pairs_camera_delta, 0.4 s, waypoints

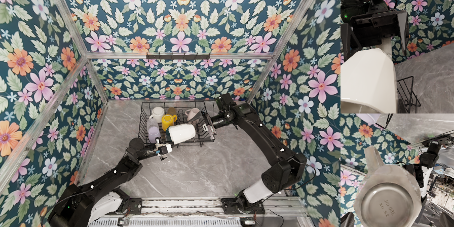R 111 79 700, -90 38 22, 33 92 -23, 93. L 28 140 704, 96 -24 16, 25 96 -9, 6. Camera 899, 0 -63 -77

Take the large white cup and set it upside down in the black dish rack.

R: position x=-37 y=+7 z=+17 rotation rx=+0.9 ry=+1.6 rz=+1.6 grip=+1 | L: position x=+0 y=+0 z=+0 rotation rx=+0.0 ry=-0.1 rz=-0.2 grip=-6
